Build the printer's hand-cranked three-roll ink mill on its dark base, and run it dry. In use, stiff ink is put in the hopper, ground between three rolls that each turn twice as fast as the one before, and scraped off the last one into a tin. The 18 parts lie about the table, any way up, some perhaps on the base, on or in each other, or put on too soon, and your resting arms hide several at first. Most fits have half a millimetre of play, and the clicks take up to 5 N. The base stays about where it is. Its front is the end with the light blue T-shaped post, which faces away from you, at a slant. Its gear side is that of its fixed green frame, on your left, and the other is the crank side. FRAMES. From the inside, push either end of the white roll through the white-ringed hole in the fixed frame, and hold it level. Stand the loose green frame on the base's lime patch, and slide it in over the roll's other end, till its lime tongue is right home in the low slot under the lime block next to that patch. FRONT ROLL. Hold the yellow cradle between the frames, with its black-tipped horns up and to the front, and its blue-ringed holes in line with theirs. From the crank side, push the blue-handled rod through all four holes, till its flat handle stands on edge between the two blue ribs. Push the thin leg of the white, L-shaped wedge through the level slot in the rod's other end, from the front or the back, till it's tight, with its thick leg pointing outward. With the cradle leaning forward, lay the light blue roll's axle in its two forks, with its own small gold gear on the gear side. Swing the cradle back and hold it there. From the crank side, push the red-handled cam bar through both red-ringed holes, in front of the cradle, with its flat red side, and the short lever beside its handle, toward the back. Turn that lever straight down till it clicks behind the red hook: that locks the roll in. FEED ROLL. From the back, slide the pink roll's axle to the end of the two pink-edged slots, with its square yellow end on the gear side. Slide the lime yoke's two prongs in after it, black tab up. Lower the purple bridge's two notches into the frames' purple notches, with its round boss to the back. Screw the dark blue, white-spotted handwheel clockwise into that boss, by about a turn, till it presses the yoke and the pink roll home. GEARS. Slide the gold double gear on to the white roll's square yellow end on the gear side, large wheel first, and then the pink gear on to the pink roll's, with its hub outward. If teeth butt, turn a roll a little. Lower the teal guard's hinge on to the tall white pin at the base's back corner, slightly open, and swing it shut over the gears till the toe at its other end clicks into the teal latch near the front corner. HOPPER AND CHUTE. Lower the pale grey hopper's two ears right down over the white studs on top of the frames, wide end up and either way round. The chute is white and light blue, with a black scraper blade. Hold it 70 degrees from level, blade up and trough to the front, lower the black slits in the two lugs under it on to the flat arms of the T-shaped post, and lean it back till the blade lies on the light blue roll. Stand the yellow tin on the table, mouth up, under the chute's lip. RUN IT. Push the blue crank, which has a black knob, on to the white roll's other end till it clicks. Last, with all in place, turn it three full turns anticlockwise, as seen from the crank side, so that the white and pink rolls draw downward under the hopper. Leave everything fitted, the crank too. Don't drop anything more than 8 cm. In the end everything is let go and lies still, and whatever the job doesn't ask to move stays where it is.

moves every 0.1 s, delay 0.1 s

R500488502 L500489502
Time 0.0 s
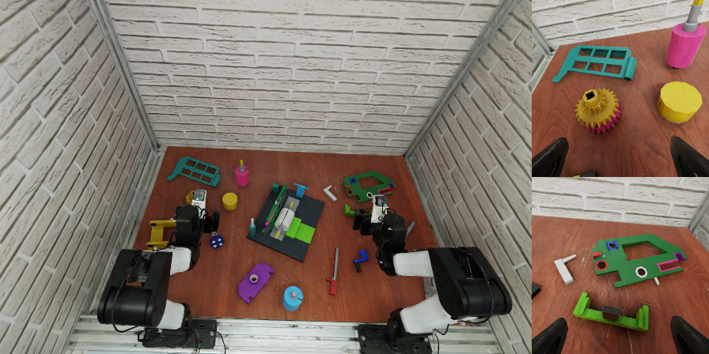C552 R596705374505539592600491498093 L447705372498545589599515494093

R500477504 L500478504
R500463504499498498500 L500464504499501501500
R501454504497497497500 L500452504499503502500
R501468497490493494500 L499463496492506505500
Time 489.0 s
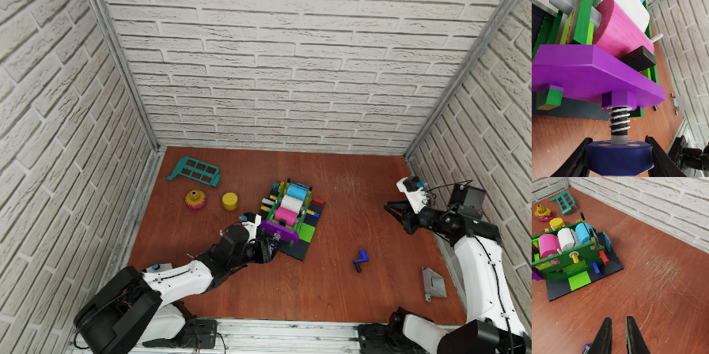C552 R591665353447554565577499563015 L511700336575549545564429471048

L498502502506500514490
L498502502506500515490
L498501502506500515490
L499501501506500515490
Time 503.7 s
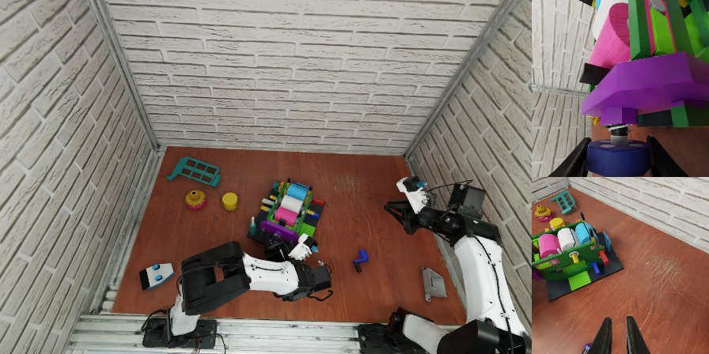C552 R591665353447554565577499563015 L509700340473531591540590482050

L501499502510500521490
L502499502507500514490
L502500501504500508490
L502500501503500504490
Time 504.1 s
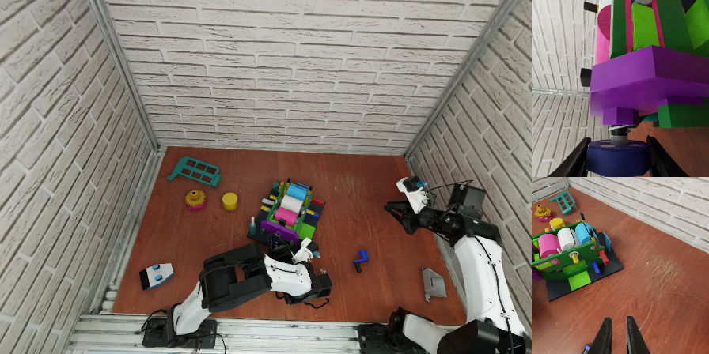C552 R591665353447554565577499563015 L509699341468518593523597489050

L502501501502500503490
L502501502502501502490
L503501502502501502490
L502501501502501502490
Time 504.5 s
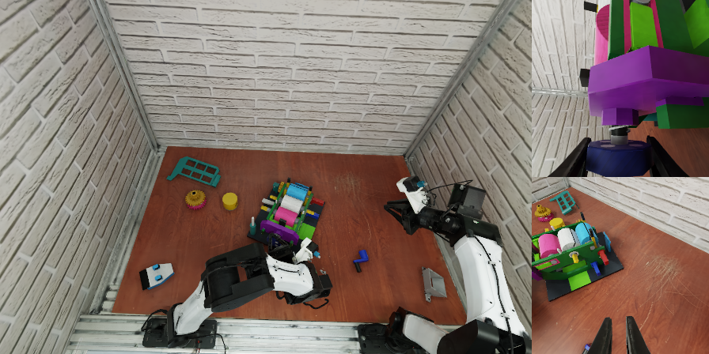C552 R591665353447554565577499563015 L509699341467518593522597489050

L502501501
L502501501502501502490
L502501501502501502490
L502501501502501502490
L502501501502501502490
L502501501502501502490
L502501501502501502531
L502501501502501502531
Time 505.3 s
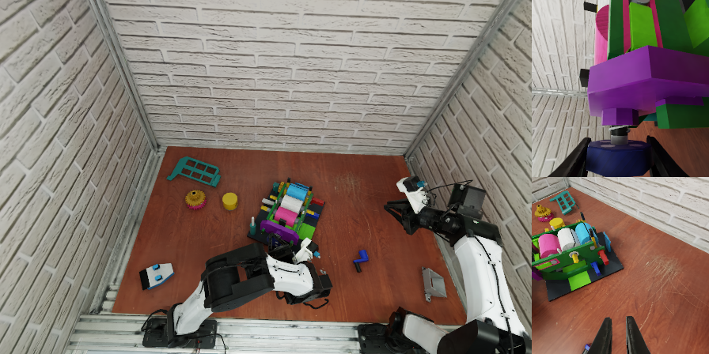C552 R591665353447554565577499563015 L509699341468518593523597489054

L501500501502501503521
L498499500501500505500
L498498500501500505500
L498496500501500504500
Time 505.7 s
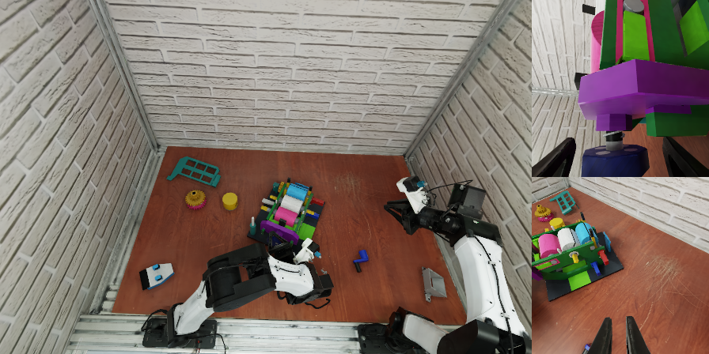C552 R591665353447554565577499563015 L510701341468518593524597490080

L497495499499501497500
L498497498497501491500
L498498498494500484500
L502497499491500477500
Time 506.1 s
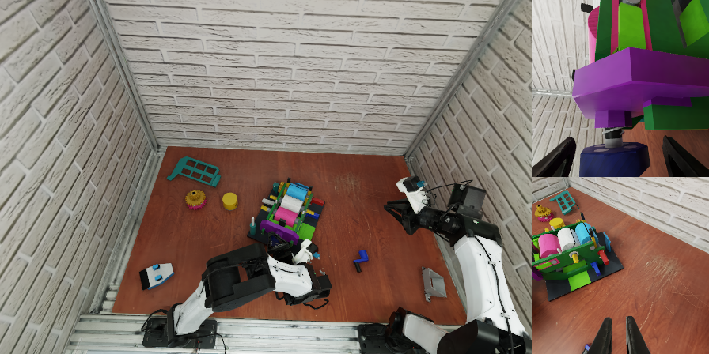C552 R591665353447554565577499563015 L509700341469518593523597489080

L504499499488500473500
L505503499487501472500
L507505499486502472500
L508507498486502472500
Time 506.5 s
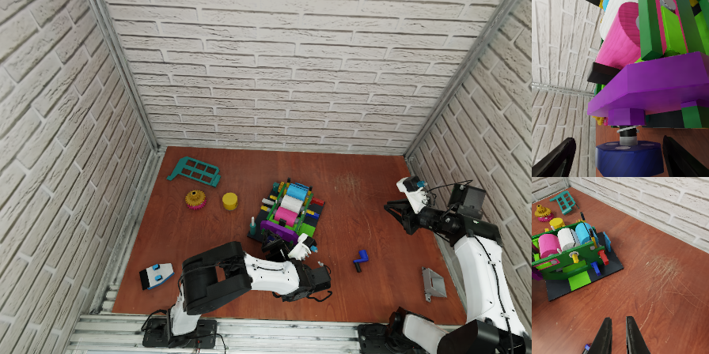C552 R591665353447554565577499563015 L508699341473531591544588483080

L509506498486502472500
L510505497486503471500
L510504497486503471500
L511503497487504470500
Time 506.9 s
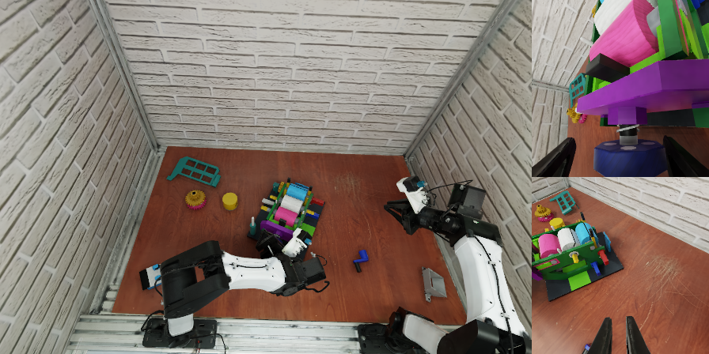C552 R591665353447554565577499563015 L508700341481547586562574474080

L513502497487504470500
L514501496487504470500
L515500496487504469500
L516499496488504468500
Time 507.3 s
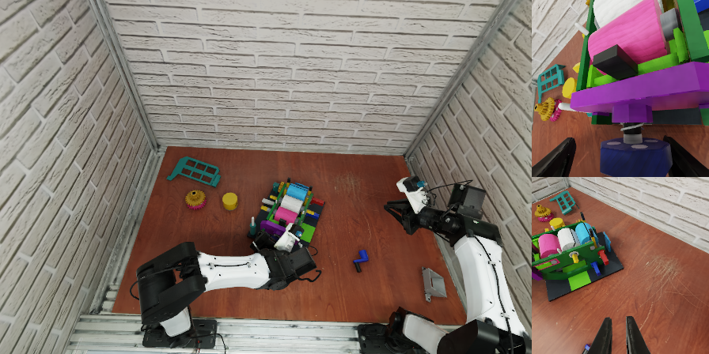C552 R591665353447554565577499563015 L507701341493560580577554466080

L516499496488504468500
L517498496489504468500
L519496496489504467500
L519494496489504466500
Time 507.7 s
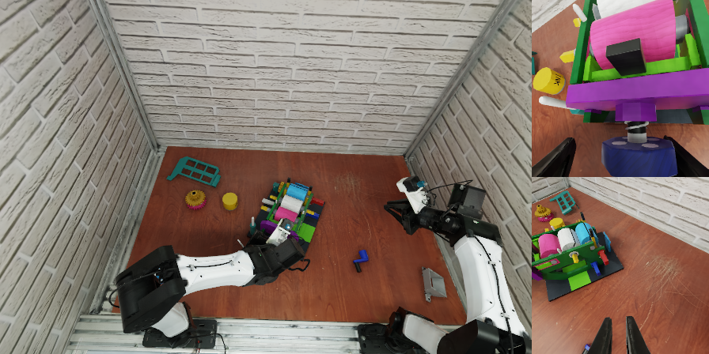C552 R591665353447554565577499563015 L507702340507568573588530463080

L520492496489505466500
L520491496490505466500
L521490496491505466500
L521488497491505466500
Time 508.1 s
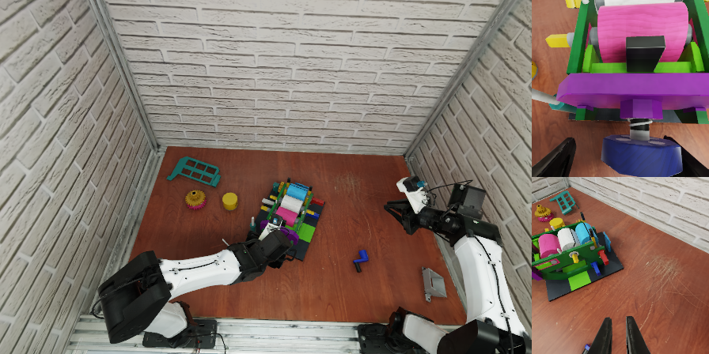C552 R591665353447554565577499563015 L507704340524573564592504462080

L521486497491505466500
L521484497492505465500
L520482497493504465500
L519481498493504465500
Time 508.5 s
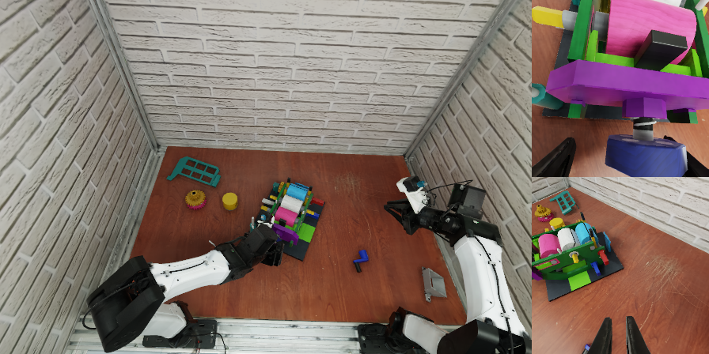C552 R591665353447554565577499563015 L508705339541572556590476464080

L518480499493504466500
L517479499494504466500
L515478499494504466500
L514478500495503466500
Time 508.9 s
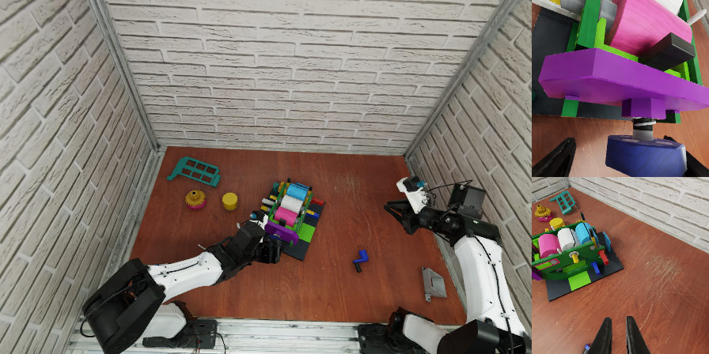C552 R591665353447554565577499563015 L509706338559565548581450469080

L513477501495503467500
L512478501495503467500
L511479501495503470500
L509479500497503472500
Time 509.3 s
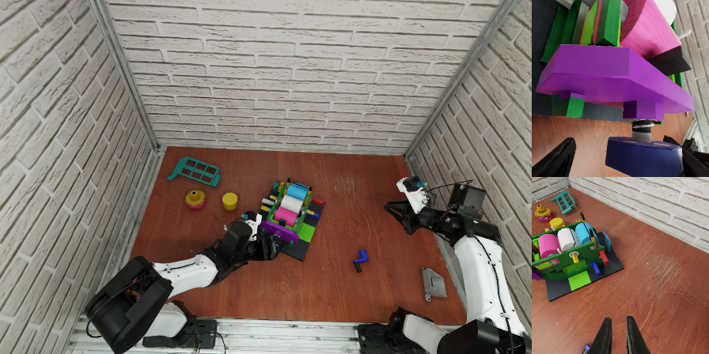C552 R591665353447554565577499563015 L511705338574553543565428477080

L508479500499502479500
L507480499502503485500
L506481500504503490500
L506483499505503492500
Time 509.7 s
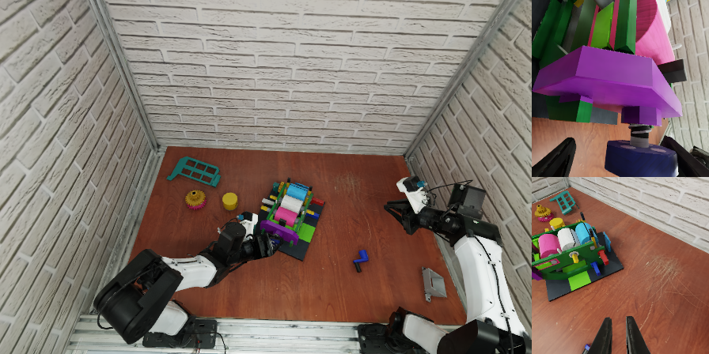C552 R591665353447554565577499563015 L511704339579544542554418483080

L506485497505504493500
L506485496505504494500
L506487496505504495500
L505488498505504496500
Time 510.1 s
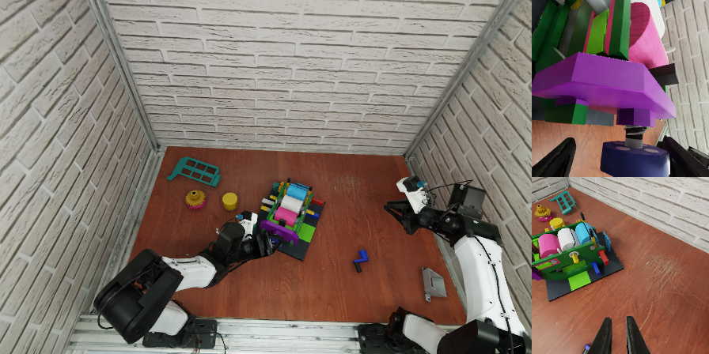C552 R591665353447554565577499563015 L512703339581542542552417483080

L504490499504503497500
L503493499503502498500
L501496500
hold
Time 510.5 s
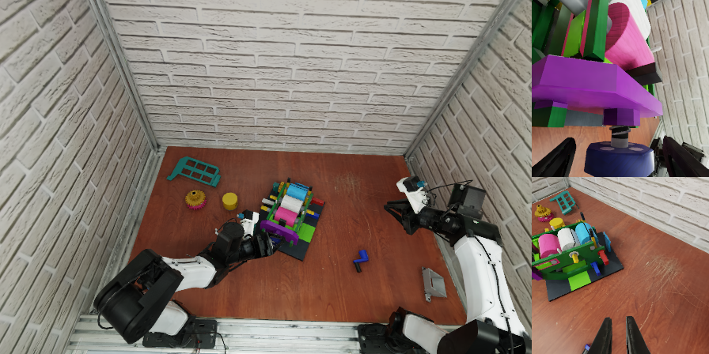C552 R591665353447554565577499563015 L513700339583537541548415479080

hold
hold
hold
hold
hold
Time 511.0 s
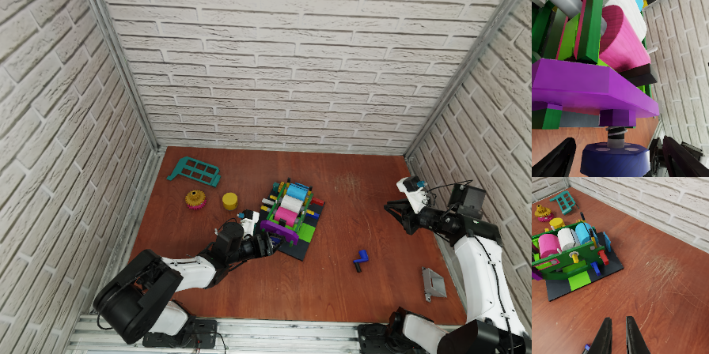C552 R591665353447554565577499563015 L513700339584536541548415478080

hold
hold
hold
L499501500499499500460
L499501500499499500460
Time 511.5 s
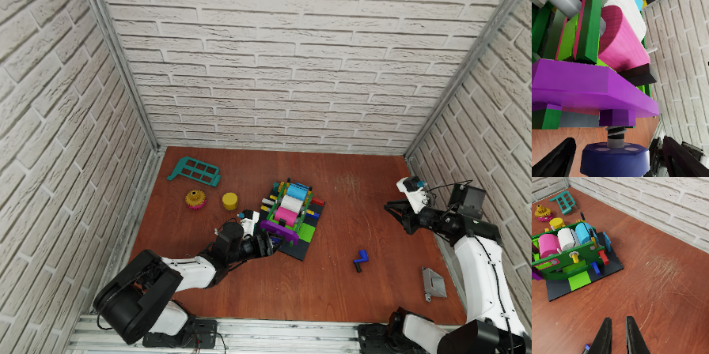C552 R591665353447554565577499563015 L513700339584536541548415477071

L499501500499499500475
L500501500499499500487
L500501500499500500487
L500501500499500500487
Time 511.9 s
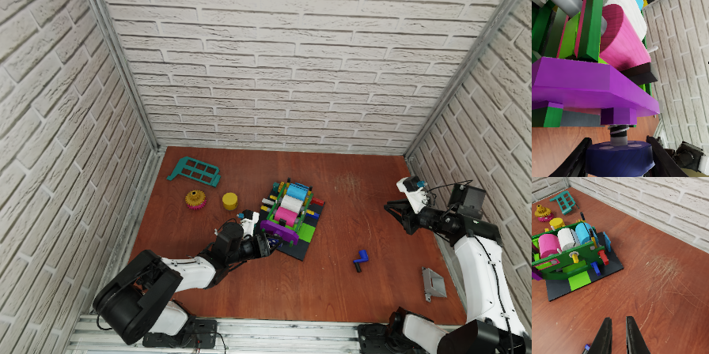C552 R591665353447554565577499563015 L513700339584537541548415477050

L500501501502499505490
L500501502504499510490
L500502502507499517490
L499502503509499521490
L498502504510499524490
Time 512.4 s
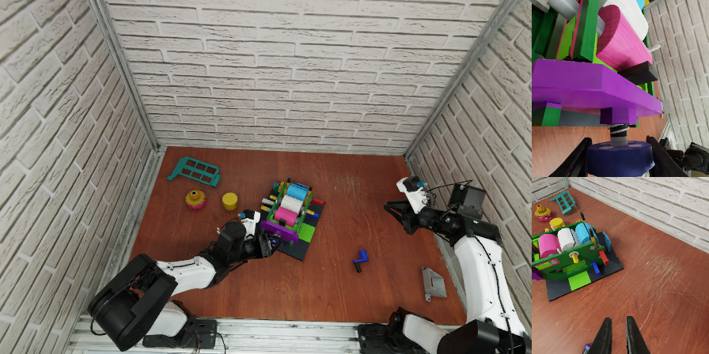C552 R591665353447554565577499563015 L513700339580542543555421475050

L498503504511499526490
L497503504511499526490
L497503504511499527490
L497503505511499527490
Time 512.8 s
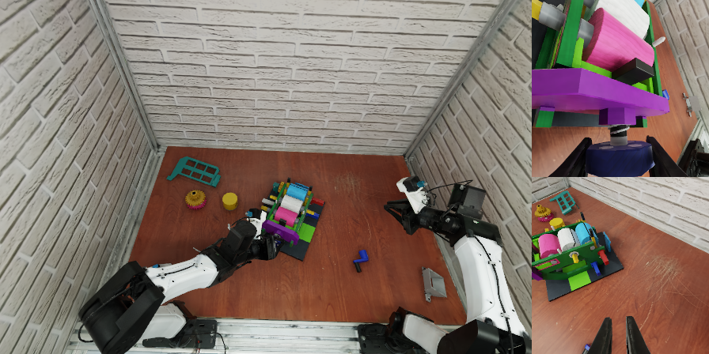C552 R591665353447554565577499563015 L513700339569554548571438467050

L496503505512499527490
L496503505512499527490
L497503505512499527490
L496503505511498527490
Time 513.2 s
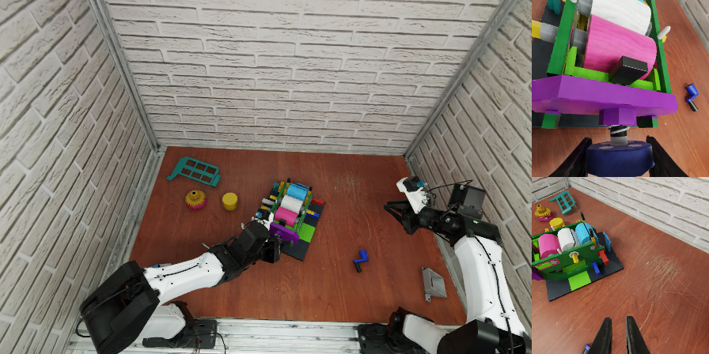C552 R591665353447554565577499563015 L512700339555564554584461461050

L496502505511499527490
L496502505511498527490
L496502505512498527490
L496502505512498527490
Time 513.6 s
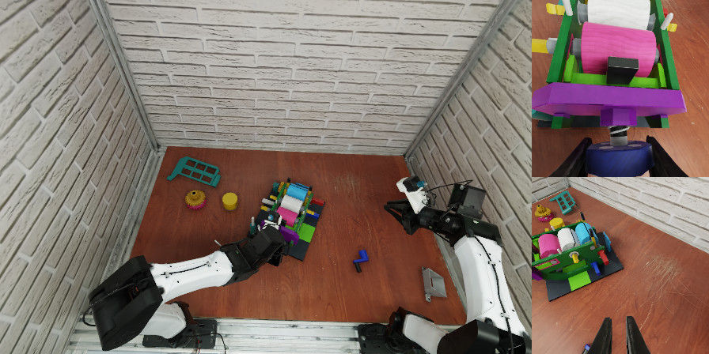C552 R591665353447554565577499563015 L512701339538569562590487459050

L496502505511498527490
L496501505511498527490
L496501505511499527490
L496501505512499527490
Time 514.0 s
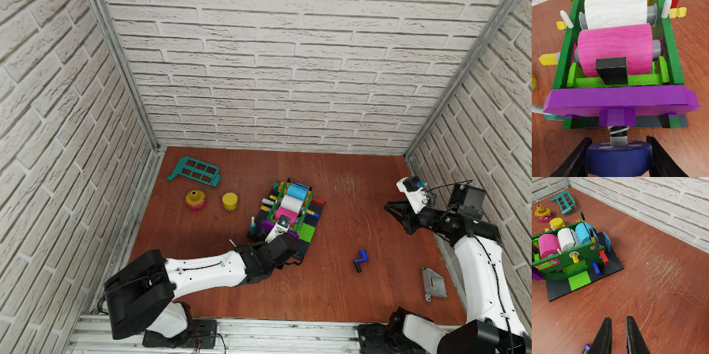C552 R591665353447554565577499563015 L511701340521569570590515459050

L496501505512499527490
L497499505512499527490
L497499505512498527490
L497499504512498526490
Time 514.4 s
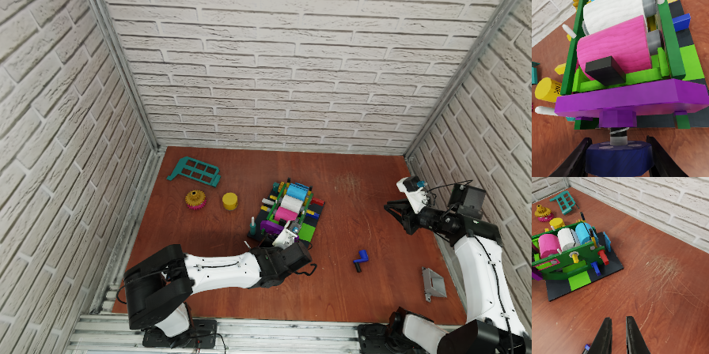C552 R591665353447554565577499563015 L511701340506564576584538461050

L497499504512498526490
L497498504511499526490
L497498504511499527490
L497498504511499527490
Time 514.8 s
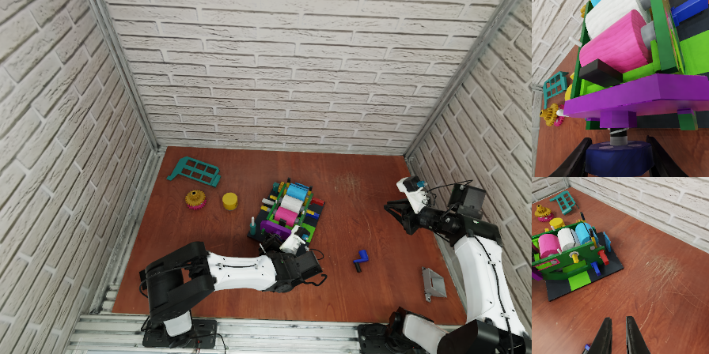C552 R591665353447554565577499563015 L510701340490554584570564468050

L497498504512499527490
L497498504512499527490
L498498504512499527490
L498498504512499527490
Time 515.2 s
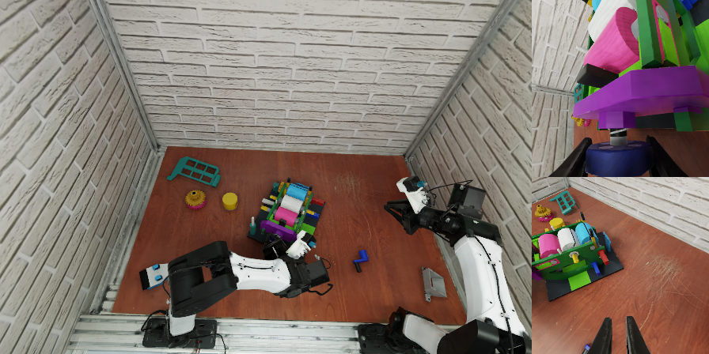C552 R591665353447554565577499563015 L510700341478540589552582476050

L498498503512499526490
L499498503511499523490
L499498502510499521490
L500498502508499514490
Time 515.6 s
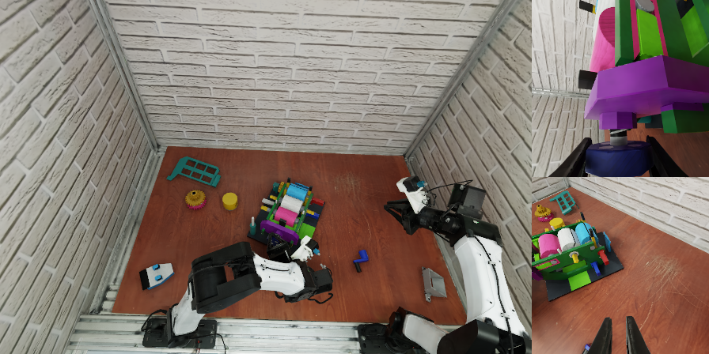C552 R591665353447554565577499563015 L510700341470524592529594485050

L500499502506499508490
L500499502504500504490
L501499502503500502490
L501499502503500503490
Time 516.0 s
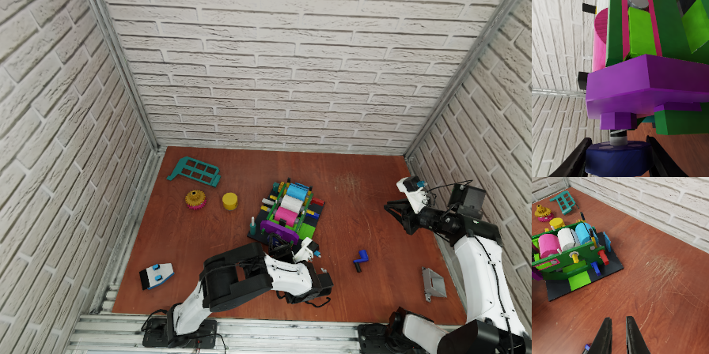C552 R591665353447554565577499563015 L510700341468519593523597488050

L501499502503500503490
L501499502503500503490
L501499502
L501499502
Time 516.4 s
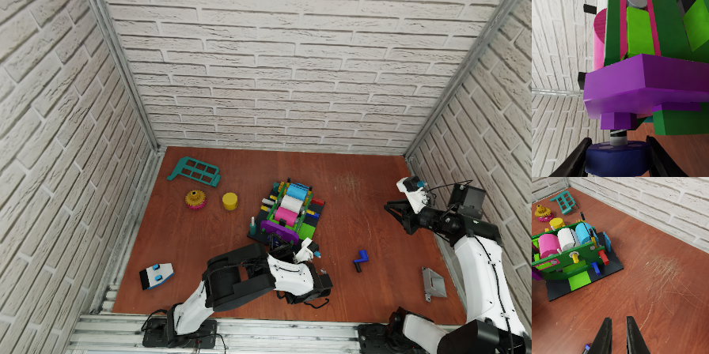C552 R591665353447554565577499563015 L510700341468517593521597490050

L501500502
L501500502
L501500502
L501500502
L501500502500500499531
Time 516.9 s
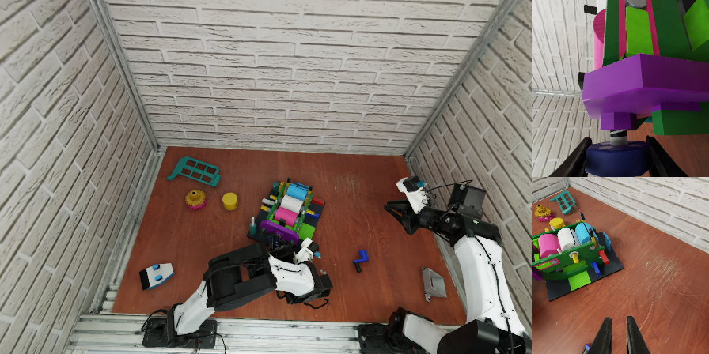C552 R591665353447554565577499563015 L510700341468516593520597490050

L501500502500500499531
L501500501500500500522
hold
hold
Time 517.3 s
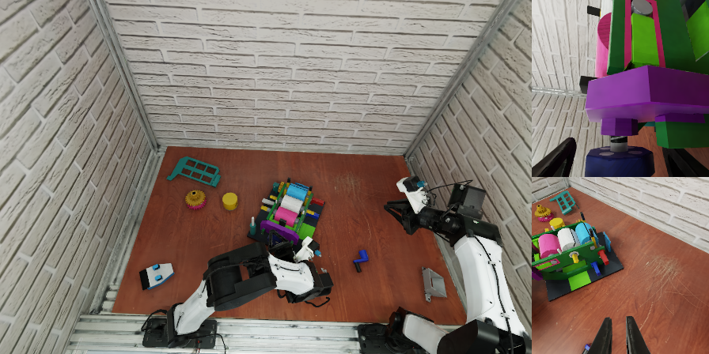C552 R591665353447554565577499563015 L510699342468515593523597492079

L498501498498501503500
L498501498498501503500
L498501498
L498500498
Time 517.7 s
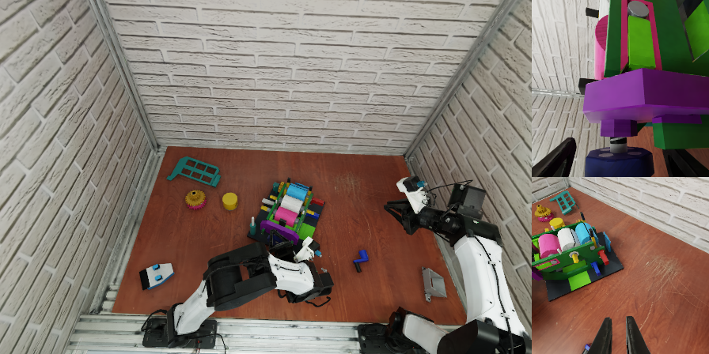C552 R591665353447554565577499563015 L510700342468515593521597491079

L498499499
hold
L499498499
L500497499
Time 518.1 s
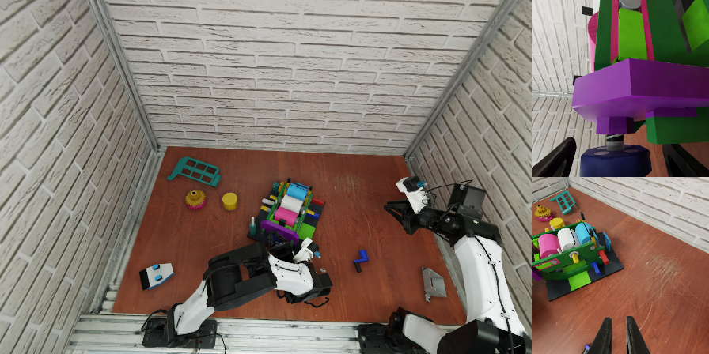C552 R591665353447554565577499563015 L510700342468515593519598490079

L500497500
hold
hold
hold
